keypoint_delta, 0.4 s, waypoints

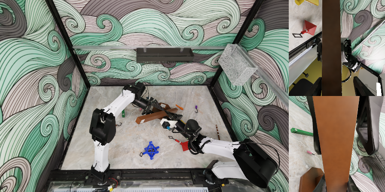R 129 672 439, -66 2 76, 42 -83 38, 28. L 91 632 418, 88 28 -39, 43 -83 35, 54. Camera 876, 0 76 65, 100 -1 0

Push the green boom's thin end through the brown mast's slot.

R500498499512472511489518489 L467495514502497504497504499
